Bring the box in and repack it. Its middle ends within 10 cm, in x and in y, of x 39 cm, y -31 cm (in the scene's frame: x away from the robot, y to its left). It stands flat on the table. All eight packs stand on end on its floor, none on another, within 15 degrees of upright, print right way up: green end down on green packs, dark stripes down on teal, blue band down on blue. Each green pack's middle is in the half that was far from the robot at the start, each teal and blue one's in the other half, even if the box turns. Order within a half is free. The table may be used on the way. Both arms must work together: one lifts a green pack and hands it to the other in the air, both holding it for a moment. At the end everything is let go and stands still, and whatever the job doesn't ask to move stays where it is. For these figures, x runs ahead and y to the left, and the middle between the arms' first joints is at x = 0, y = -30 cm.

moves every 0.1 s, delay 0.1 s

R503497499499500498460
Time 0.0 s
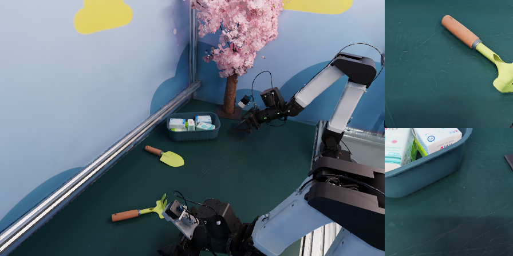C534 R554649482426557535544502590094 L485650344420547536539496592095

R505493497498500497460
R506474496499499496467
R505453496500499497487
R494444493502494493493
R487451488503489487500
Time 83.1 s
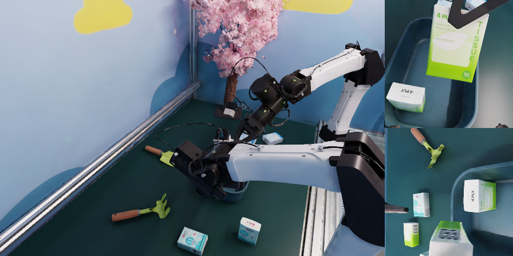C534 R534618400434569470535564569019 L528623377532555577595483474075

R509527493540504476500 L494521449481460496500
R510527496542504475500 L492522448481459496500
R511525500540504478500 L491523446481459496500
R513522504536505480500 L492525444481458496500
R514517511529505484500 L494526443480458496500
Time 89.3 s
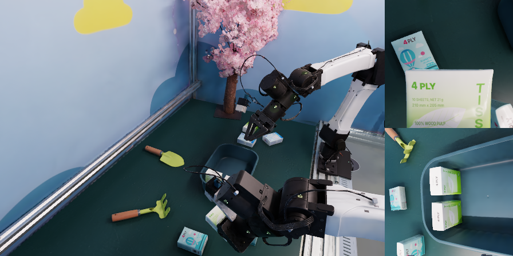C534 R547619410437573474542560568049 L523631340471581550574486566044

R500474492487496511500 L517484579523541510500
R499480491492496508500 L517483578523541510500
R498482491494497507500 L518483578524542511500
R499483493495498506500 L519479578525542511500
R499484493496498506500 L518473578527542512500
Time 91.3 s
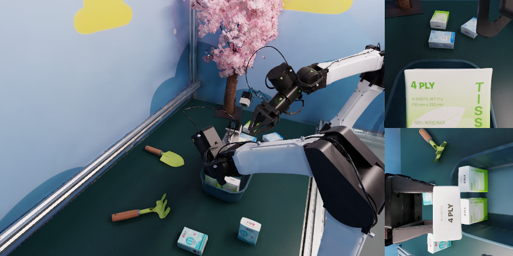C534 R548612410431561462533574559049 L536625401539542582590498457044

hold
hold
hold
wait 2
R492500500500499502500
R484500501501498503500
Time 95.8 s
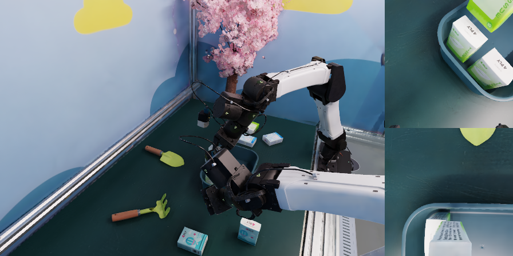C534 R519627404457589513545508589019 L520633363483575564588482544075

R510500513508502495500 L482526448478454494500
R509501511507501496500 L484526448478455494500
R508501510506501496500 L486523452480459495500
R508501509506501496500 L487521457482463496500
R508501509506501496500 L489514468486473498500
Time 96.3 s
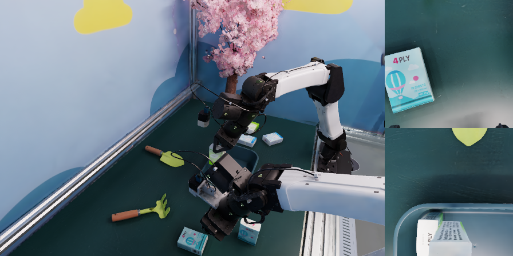C534 R520627405459589517545504589019 L515642348467589531554491583075

R506501508505501497500 L491507477490480500500
R504501505503500498500 L492500485494488502500
R502501503 L494498490496492502500
L496497492497495503500
L496497493497496502500
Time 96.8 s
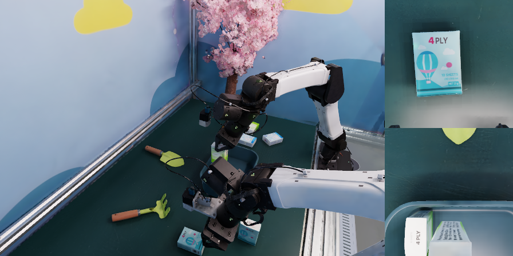C534 R522627407461590521546499589019 L514645342466593516539498592075

L496498494498497502500
L497498494498497502500
L497498495498498502500
L498498496
L498498498
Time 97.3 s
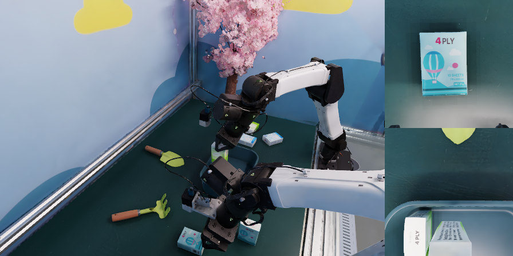C534 R522627407461590521546499589019 L513645341465593514536500593075

L499498499
hold
hold
hold
R497506499 L491505505502500502500
R495511498499500502500 L482511509503500503500
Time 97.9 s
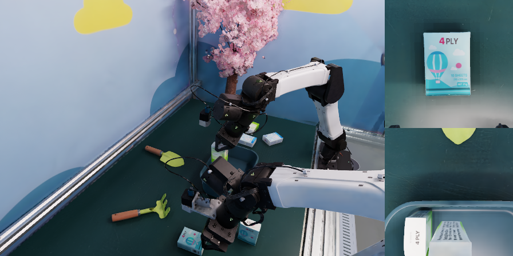C534 R522627407461590521546499589019 L513645341464593513536501593075

R496527497 L475529512503501503500
R498541498 L471546512
R501547498 L478548509501501500500
R499545497499500503500 L485541507501502500500
R499534497498500503500 L491523507502502501500
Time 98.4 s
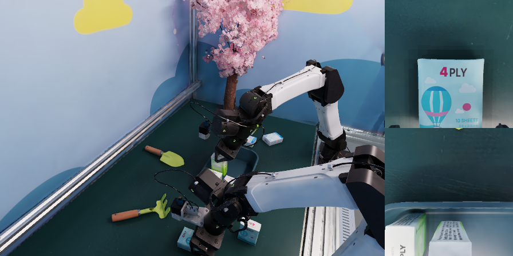C534 R523641408463590522546497589019 L506657343464593511534502594075

R498524496498500504500 L495512504502503501500
R497511496499500503500 L499509502
R499506497 L502509500
R500502497 L504510499
R502503498 L504510499500502498500
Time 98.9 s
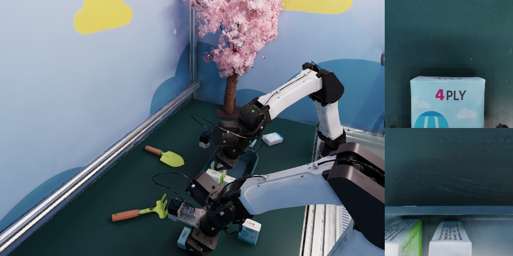C534 R522648407461590521546499589019 L503659345462591513534501594075

R503503498 L504510499500502498500
R503503499 L504509498
R503503499 L503507499499501498467
R503503500 L501503500500501499467
R503503500500500499517 L500501501500500500482
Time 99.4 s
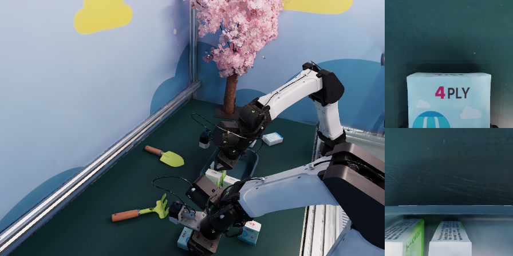C534 R522649407461590521545499589019 L504661344463592513536501593052

R502503501500500499517
R502502501500500499510
R502500501
R503493501 L501500500
R504487501500500498500 L502501500500500499500
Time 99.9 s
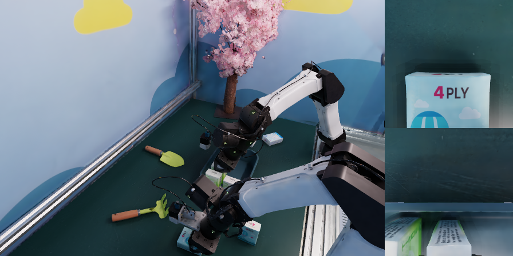C534 R523650407462590521545499589035 L504661344463592513536501593044

R503465500499500499500 L504495500500502499500
R500444498498500501500 L506489501500504498500
R503431495488500507500 L509470503502509499500
R512430495480499511500 L511452506504513499500
R529435498470499515516 L509428513509518502500
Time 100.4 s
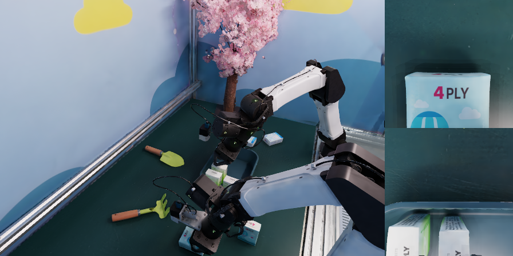C534 R523638406460590518545502589035 L506659344466593515540500592044

R535438498462500520516 L507415517511520504500
R537443499458500523508 L512428524513525505500
R533443495455500525500 L519445530514529505500
R527447492458499524500 L529468538515535505500
R523449492462498523500 L533477547518539507500
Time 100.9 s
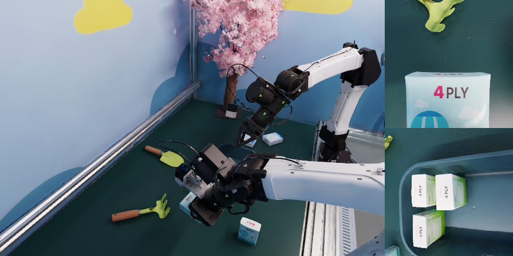C534 R542623410445582485544544578050 L507634353466586538562490578044

R514457491471497519500 L534479554521541509500
R509465492478497515500 L535479557523543511500
R502472492486497511500 L534477558524543511500
R499479494491497508500 L533476559525543512500
R498481495494498507500 L534480558525543511500
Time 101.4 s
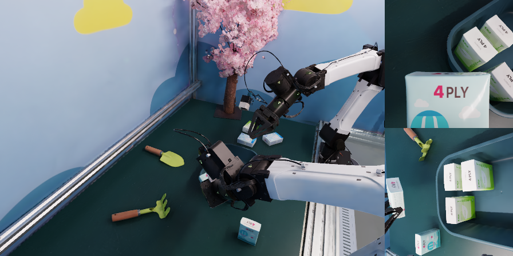C534 R549616410434567466538569562050 L518631370486573567591483538044

R498482496496498507500 L536481556525544510500
R499483497496498507500 L536481554525543510500
R499483497497498507500 L536478554526543510500
R499482498497498506500 L531472551526539510500
R499483498497498506500 L527470546525535510500
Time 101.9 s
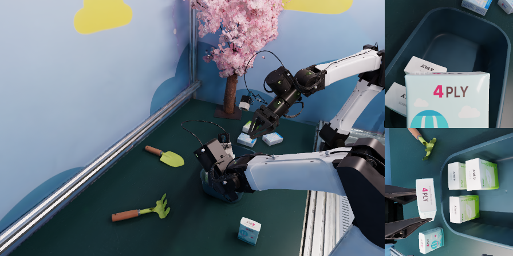C534 R548615409433565464536571560050 L530632389520557580598485487044

R498488499498499504500 L521473533520526508500
R498492499499499503500 L516478523515519505500
R499496499 L511481513511512503500
R499498500 L507484509508508502500
L506485506507506502500
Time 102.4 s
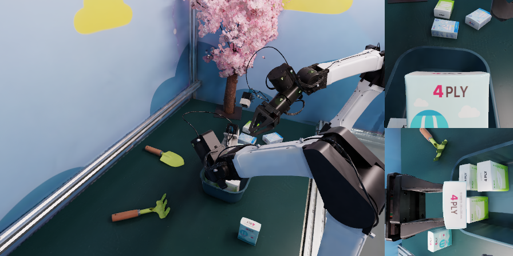C534 R548612409431561462533574559050 L535629399536546581592494462044

L505486506506505501500
L505486506505505501500
L505486506505505501500
L504489504504504501500
L504495501502502500500
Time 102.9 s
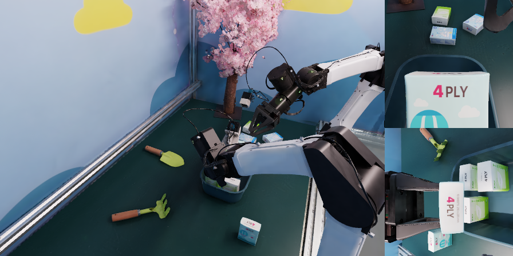C534 R548612409431561462533574559050 L536626401538543581591498458044

L502499500
hold
hold
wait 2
R492500500
R484501501500501502500
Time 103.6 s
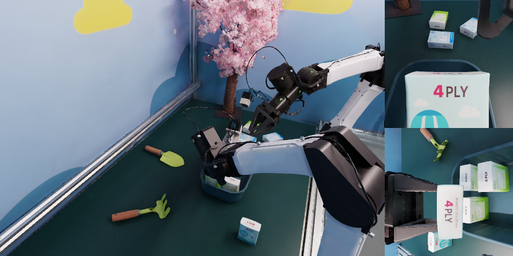C534 R548611409431561462532574559050 L537625401540542581590498457044

R471512496
R463525490
R467528488
R474523489500500499500
R485510491
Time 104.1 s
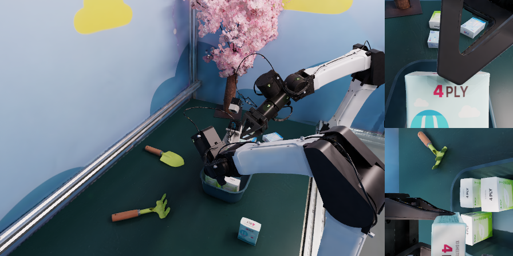C534 R538618407431561462532574559050 L537625401540542581590498457044

R492504494
R496503496
R498505497
R499506497
R499507497
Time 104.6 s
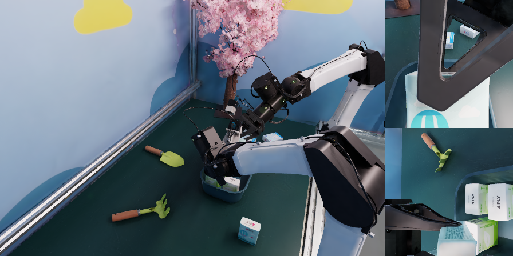C534 R536618406429559461530575559050 L537625401540542581590498457044

R499507498
R499507499
R500505500500501498466
R500503500500501499466
R500502500500500499482
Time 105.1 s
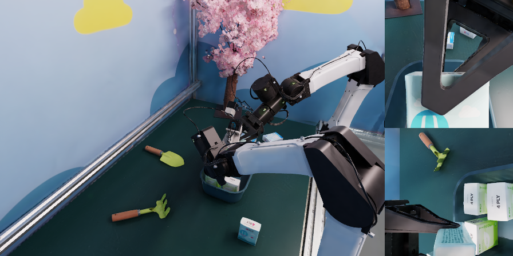C534 R535619406430560462532574559027 L536625401540542581590498457044

R501500499
hold
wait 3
L501501499500500500526
L501501499500501500526
R501501500 L499498493499501499514
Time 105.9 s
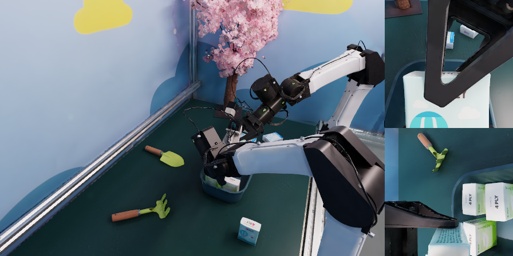C534 R535619406430561463532574559019 L537625401540542581590498457062

L498495487
R501504503504500497500 L490488472
R501506505508500495500 L483478460500500499500
R499510511516500491500 L482476455498493499500
R499513516523500488500 L487478457495487498500
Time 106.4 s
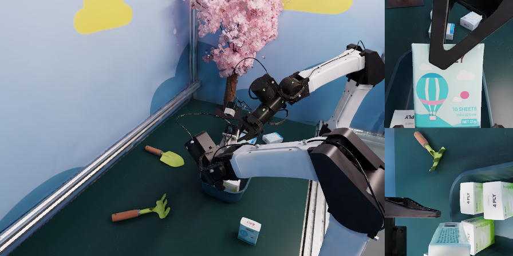C534 R535620406432564464535571561019 L532625393537545581592495460069

R497517522531500484500 L502490460491479496477
R499521527537499481500 L508505462485471493477
R499522530540499479500 L509516461481463491488
R501523533542499477500 L505517463480458492500
R502521531539500479500 L504517463480456492500
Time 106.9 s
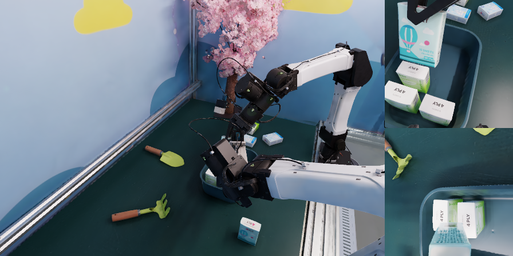C534 R529621410444582488542541581019 L536622377515555582599489489047

R504519529535500481500 L503518462479454492500
R508515525527500485500 L502520459478453491500
R507510521520500488500 L503524455477451491500
R508506516514500492500 L503525451477450491500
R507503512509500495500 L503525448477450492500
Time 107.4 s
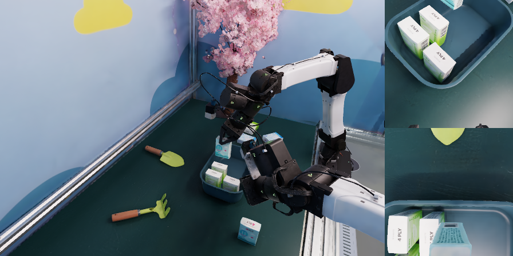C534 R526626415458590514545507589018 L543626365484571568592485537047

R507504509507500496500 L502523447477450494500
R506504508505500497500 L502519448478450495500
R505503507505500498500 L501511454481455498500
R504503506505500498500 L498505460484460500500
R504503506504500498500 L496503469488469501500
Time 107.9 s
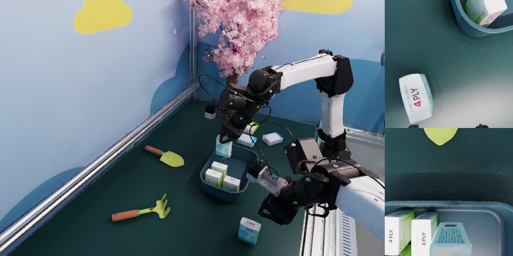C534 R527626417460590518546503589018 L551633351467587536563492577047

R504503504503500498500 L495500477491478502500
R503503502 L494497484494486503500
R502503501 L493494490497491503500
R501503500 L493494493497494504500
R501503500 L493494494498496504500
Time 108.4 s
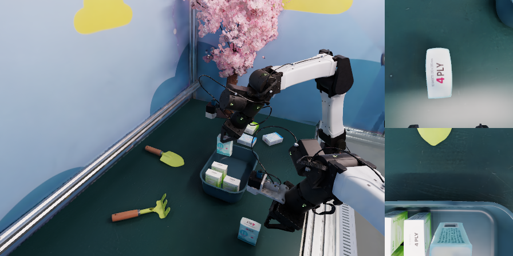C534 R527626418460589521546499589018 L552635346464591521546498589047

R501503500 L493494495498497504500
R501503500 L493494496498498504500
R501503500 L494495496498498503500
R500501499 L496497497498499502500
L498499498
